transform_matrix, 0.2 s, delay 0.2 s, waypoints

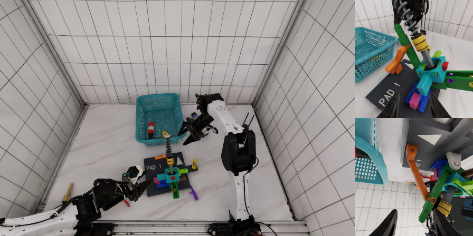R 351 -88 180, -28 68 -68, -90 -43 -7, 49. L 181 63 148, 62 -74 -27, -76 -65 0, 38. Camera -123 -60 886, 65 0 -76, 0 -100 0
right matrix: 0.338 -0.899 -0.277 0.351 -0.589 -0.432 0.683 -0.088 -0.734 -0.068 -0.676 0.180; gripper: 0.049
left matrix: 0.175 -0.763 0.623 0.181 -0.201 -0.647 -0.736 0.063 0.964 0.004 -0.267 0.148; gripper: 0.038

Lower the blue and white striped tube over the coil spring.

right matrix: 0.692 -0.711 -0.126 0.391 -0.521 -0.612 0.595 -0.113 -0.500 -0.346 -0.794 0.175; gripper: 0.053
left matrix: 0.178 -0.765 0.619 0.182 -0.203 -0.644 -0.737 0.062 0.963 0.006 -0.270 0.149
